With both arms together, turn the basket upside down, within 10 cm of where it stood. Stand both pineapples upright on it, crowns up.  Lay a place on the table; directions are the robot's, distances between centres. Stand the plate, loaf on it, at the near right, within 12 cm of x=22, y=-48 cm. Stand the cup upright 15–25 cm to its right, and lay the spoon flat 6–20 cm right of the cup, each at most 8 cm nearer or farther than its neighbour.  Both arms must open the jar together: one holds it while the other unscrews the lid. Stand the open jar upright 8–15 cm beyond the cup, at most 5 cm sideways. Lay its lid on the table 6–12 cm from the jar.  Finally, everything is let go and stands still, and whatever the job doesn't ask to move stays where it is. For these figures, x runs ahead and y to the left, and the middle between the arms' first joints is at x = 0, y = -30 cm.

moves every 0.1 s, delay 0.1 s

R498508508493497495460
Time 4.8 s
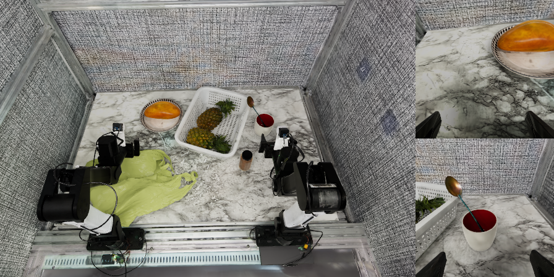C558 R562708388500518598600500500093 L406717391498547588600506498094

R495517516485493491460
R493516528480489485465
R490512535479486480485
R488512537476482478492
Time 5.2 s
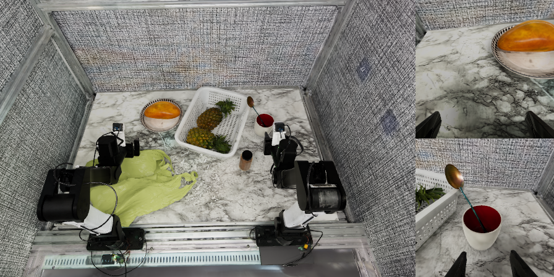C558 R560710394496528596599492506044 L406717391498547588600506498094

R487517537473478476500
R484520532471472481500
R482521525470468487500
R484517514471466496500
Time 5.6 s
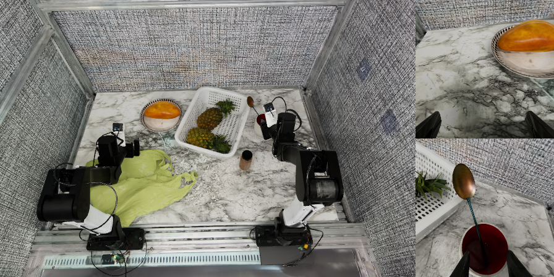C558 R557708410486547587592475529040 L406717391498547588600506498094

R483512506473465504500
R484509498475467509500
R484507494477470511500
R484506492481474511500
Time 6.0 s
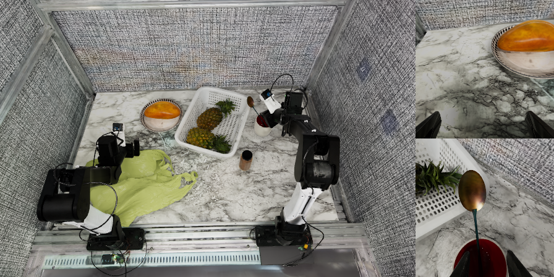C558 R555708419464563568580483558040 L406717391498547588600506498094

R486504492484477510500
R489503494488481508500
R493501498492485506500
R494501496495490505500
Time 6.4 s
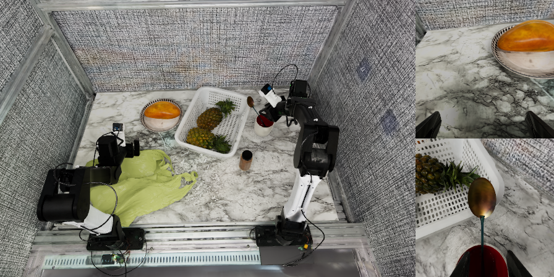C558 R554707421449568552568495573040 L406717391498547588600506498094

R495501494496493504500
R495501493497495504500
R496500496498497504500
R497500497498497504500
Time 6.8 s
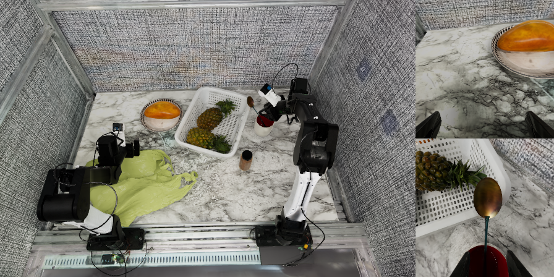C558 R553708420445569548564498577040 L406717391498547588600506498094

R498500498498498504500
R498500498499498503500
hold
hold
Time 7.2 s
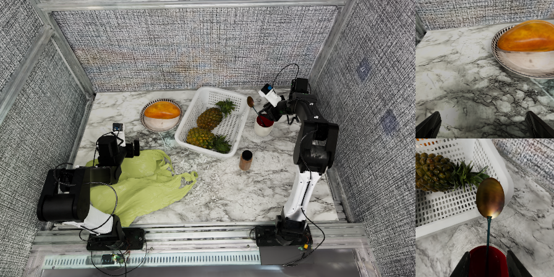C558 R553708420443568546563500578040 L406717391498547588600506498094

hold
hold
hold
hold
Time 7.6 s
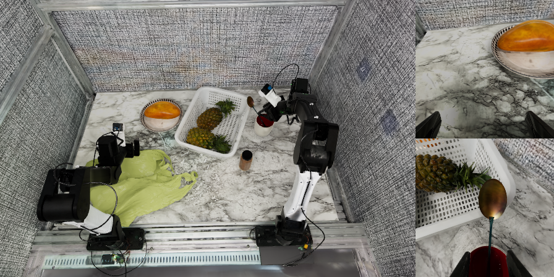C558 R552708420442567545562501579040 L406717391498547588600506498094

R496507507498501499500
R491514514497502499500
R487519517497502499500
R485520516498503498500
R486515513500503498500
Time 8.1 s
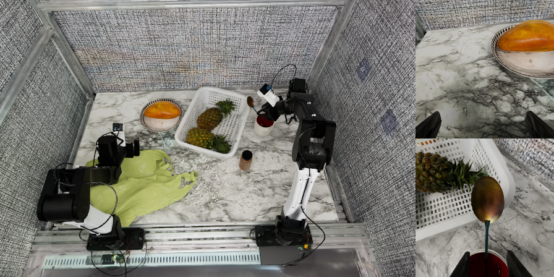C558 R551712422441568544562503578040 L406717391498547588600506498094

R489509514501503498500
R496505511501503498500
R499505508500503498500
R500502506501503497500
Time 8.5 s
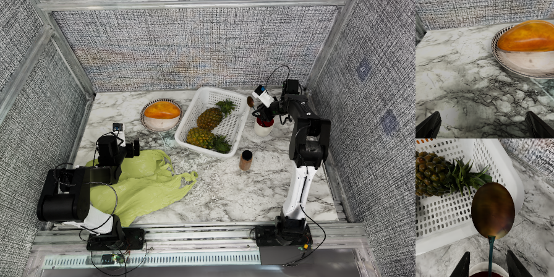C558 R547715424441568543562504578040 L406717391498547588600506498094

R500499506501503497500
R500499505501502497500
R499499505501502498500
R499498504
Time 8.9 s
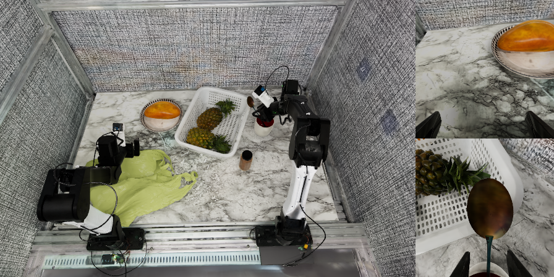C558 R547716425442569544563504578040 L406717391498547588600506498094

R500498503
R500499502
hold
hold
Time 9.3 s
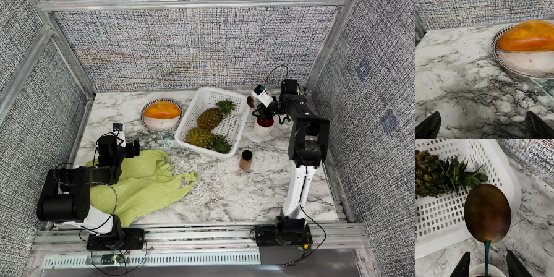C558 R547716426444569545564502577040 L406717391498547588600506498094

hold
hold
R500499499500500500460
R500499499500500500460
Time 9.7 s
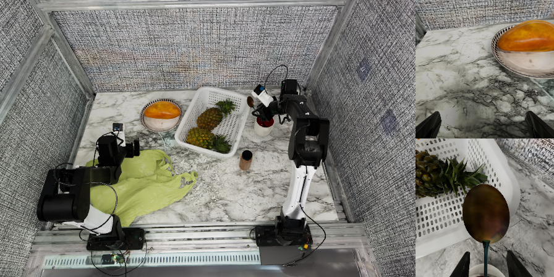C558 R547716426444569545564502577030 L406717391498547588600506498094

R500499499500500500482
R500499499500500500495
R500499499500500500495
R500499499500500500495
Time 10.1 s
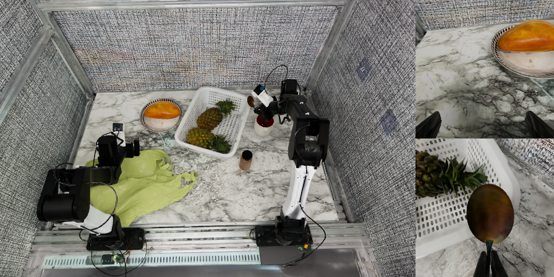C558 R547716426444569545564502577006 L406717391498547588600506498094

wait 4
R498491499
R497484498498500500495
R495473499
R494464501
R494460502
R494460500
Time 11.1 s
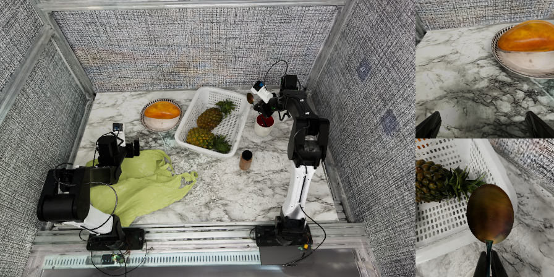C558 R546710427444570544564503577006 L406717391498547588600506498094

R495459498
R495459497498500500495
R501459492497502499495
R506461487496504498495
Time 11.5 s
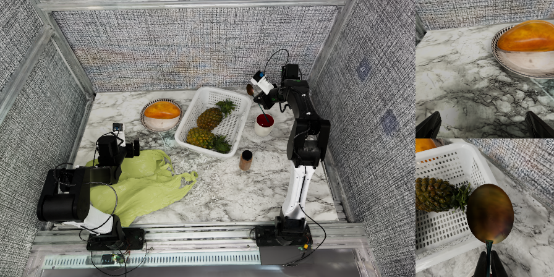C558 R544698429444570545564501577006 L406717391498547588600506498094

R517482470491509496495
R528495456489513494495
R537507441486516493495
R544515436484519492495
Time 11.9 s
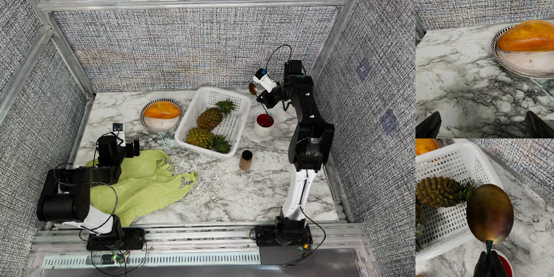C558 R547693420450575543569505573006 L406717391498547588600506498094

R549523434482521491495
R549529433481521491495
R547532431480521490495
R547532430481521490495
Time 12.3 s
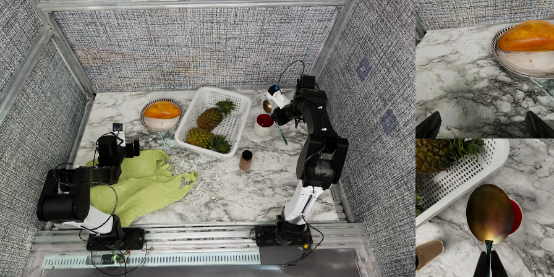C558 R561700399465586537582510556006 L406717391498547588600506498094

R546531430481521490495
R545531430481521490495
R543530434482520490495
R541531435482519491495
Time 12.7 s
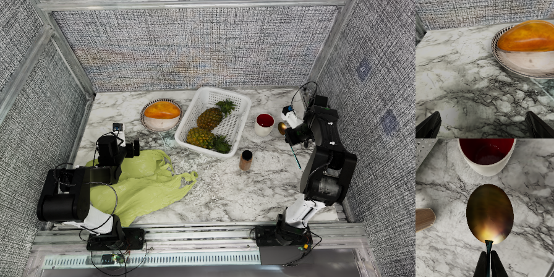C558 R575710378480595526593510535006 L406717391498547588600506498094

R538530440483517492495
R536529443484516492495
R531528448486514493495
R528526453488512493495
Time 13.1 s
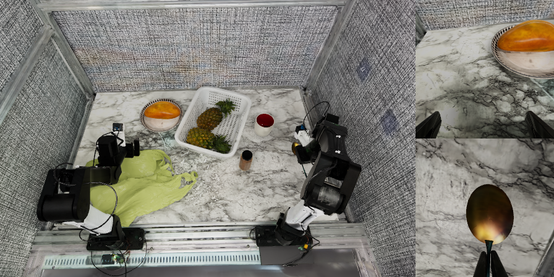C558 R587720360491599512598507516006 L406717391498547588600506498094

R526525461491511494495
R524524466492509494495
R518526476494506495495
R512527483496504497495
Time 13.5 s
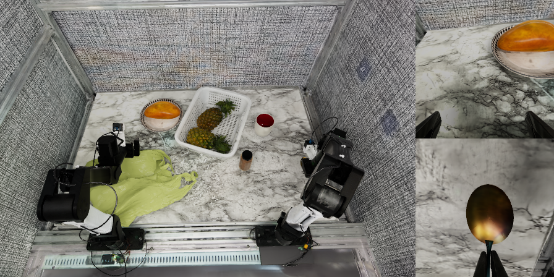C558 R595728349498600504600502503006 L406717391498547588600506498094

R506527489497501499495
R503528492497500500495
R501524492496500501495
R499519492496500501495
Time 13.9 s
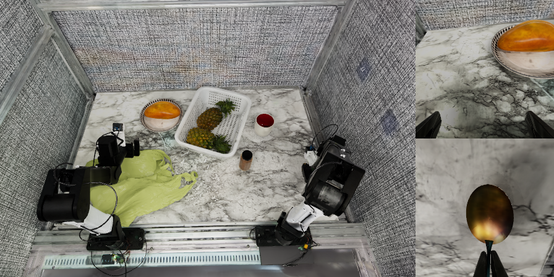C558 R596735346500600503600500501006 L406717391498547588600506498094

R499513492496500501495
R499509492497500502495
R498507491496499502495
R498507491496500502495
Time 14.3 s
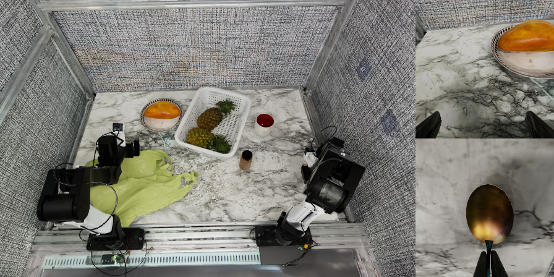C558 R597737347500600503600500501006 L406717391498547588600506498094

R497507490496500502495
R497507490496500502495
R497506491496499502495
R499504494497499501495
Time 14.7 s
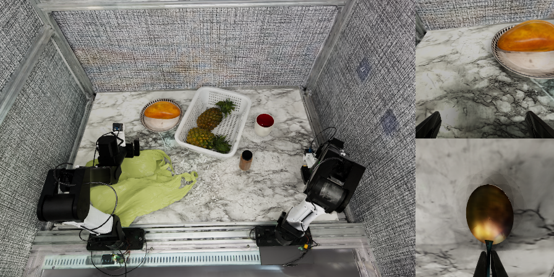C558 R596738346499600502600501501006 L406717391498547588600506498094

R499501496
R499500497
R499500498
R499500498
